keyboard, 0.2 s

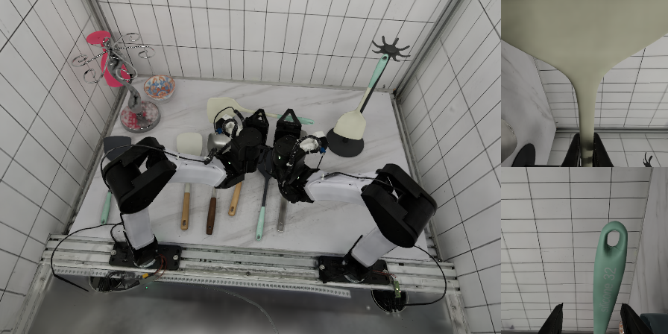R 128 642 549, 16 0 99, 0 100 0, 49. L 47 649 572, 22 3 98, 3 -100 2, 10. Camera 867, 2 86 51, 100 -3 0

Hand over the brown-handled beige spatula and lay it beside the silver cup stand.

R> d1 r1 s11 l1 L> x10
